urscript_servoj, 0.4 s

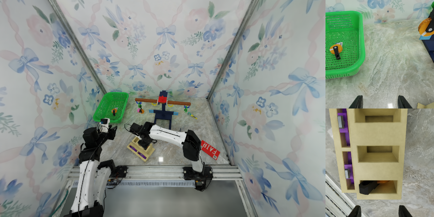R joints 67 111 98 -69 1 11, 164 65 138, 7 13 -99, 82 -57 -2, 41. L joints 14 30 32 -29 21 10, 249 299 223, 89 -16 -42, -18 -98 0, 41. Camera -121 -56 898, 63 0 -78, 0 -100 0
servoj([1.1669, 1.9302, 1.7187, -1.1979, 0.0231, 0.1940]) # right
rq_move(141) # right
servoj([0.2361, 0.5188, 0.5621, -0.5083, 0.3709, 0.1799]) # left
rq_move(143) # left

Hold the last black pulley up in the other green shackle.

servoj([1.1787, 1.9476, 1.7421, -1.2198, 0.0376, 0.1920]) # right
rq_move(140) # right
servoj([0.2329, 0.5188, 0.5628, -0.5083, 0.3684, 0.1799]) # left
rq_move(140) # left
